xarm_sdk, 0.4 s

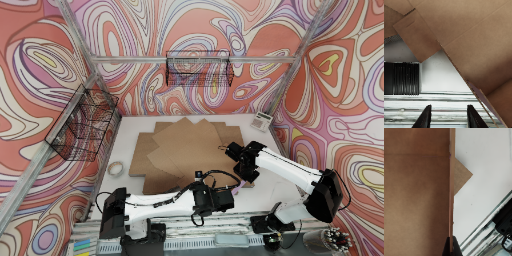R 184 -192 129, -2 -19 -98, -80 -58 13, 2. L 97 40 159, 39 -4 -92, 2 -100 5, 38. Camera -104 102 887, 64 -6 -77, -7 -100 1
right.set_servo_cartesian([184.4, -191.9, 129.4, 172.5, -7.8, -52.9])
right.set_gripper_position(16)
left.set_servo_cartesian([97.4, 39.7, 158.8, 177.0, -22.9, 2.3])
left.set_gripper_position(351)

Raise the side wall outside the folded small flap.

right.set_servo_cartesian([182.4, -188.9, 127.7, 176.1, -8.7, -55.8])
right.set_gripper_position(223)
left.set_servo_cartesian([92.5, 36.6, 172.3, 178.3, -16.6, 17.9])
left.set_gripper_position(489)
